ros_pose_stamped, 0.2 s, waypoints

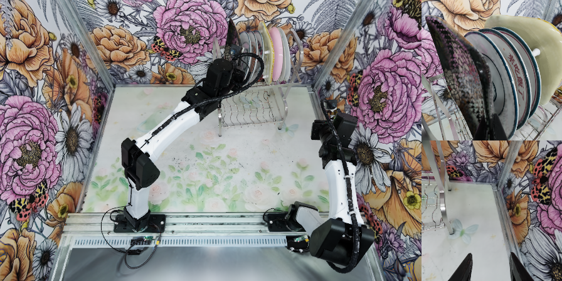R 327 -408 253, 83 -26 -49, -17 -96 22, 40. L 456 -73 399, 85 -47 -21, -49 -87 -3, 6. Camera -153 30 951, 50 -1 -87, -1 -100 1
right_pose: {position: {x: 0.3268, y: -0.4080, z: 0.2530}, orientation: {x: 0.863, y: -0.018, z: 0.486, w: 0.138}}
right_gripper: {position: 0.0397}
left_pose: {position: {x: 0.4563, y: -0.0734, z: 0.3991}, orientation: {x: 0.750, y: -0.208, z: 0.610, w: 0.147}}
left_gripper: {position: 0.0060}

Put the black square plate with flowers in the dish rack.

right_pose: {position: {x: 0.3268, y: -0.4080, z: 0.2530}, orientation: {x: 0.863, y: -0.018, z: 0.486, w: 0.139}}
right_gripper: {position: 0.0404}
left_pose: {position: {x: 0.4517, y: -0.0702, z: 0.4001}, orientation: {x: 0.749, y: -0.200, z: 0.612, w: 0.157}}
left_gripper: {position: 0.0000}
